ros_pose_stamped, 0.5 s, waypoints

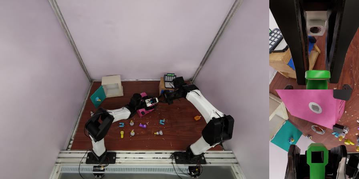R 335 -107 217, 14 74 -66, -84 -26 -47, 15. L 349 -87 184, 40 -90 -20, -84 -26 -48, 57. Camera -112 59 873, 64 1 -77, 0 -100 -2
right_pose: {position: {x: 0.3350, y: -0.1065, z: 0.2168}, orientation: {x: -0.781, y: 0.470, z: 0.141, w: 0.386}}
right_gripper: {position: 0.0150}
left_pose: {position: {x: 0.3491, y: -0.0871, z: 0.1839}, orientation: {x: 0.522, y: -0.572, z: 0.599, w: 0.202}}
left_gripper: {position: 0.0568}

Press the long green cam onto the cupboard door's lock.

right_pose: {position: {x: 0.3356, y: -0.1065, z: 0.2171}, orientation: {x: -0.781, y: 0.469, z: 0.140, w: 0.387}}
right_gripper: {position: 0.0000}
left_pose: {position: {x: 0.3487, y: -0.0877, z: 0.1836}, orientation: {x: 0.522, y: -0.573, z: 0.598, w: 0.203}}
left_gripper: {position: 0.0000}
